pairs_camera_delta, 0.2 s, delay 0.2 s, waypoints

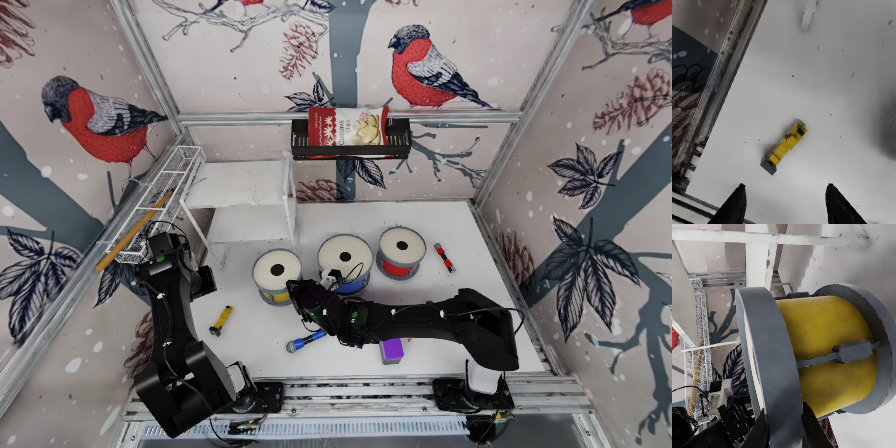R -122 171 743, -65 -28 70, 22 82 53, 20. L -377 184 761, -14 39 91, 90 -34 28, 51. Camera 879, 0 -65 -76

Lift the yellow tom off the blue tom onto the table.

R: position x=+9 y=+39 z=+45 rotation rx=+0.4 ry=+4.9 rz=+1.8 grip=-20 | L: position x=+0 y=+0 z=+0 rotation rx=-0.1 ry=+0.1 rz=+0.1 grip=-1
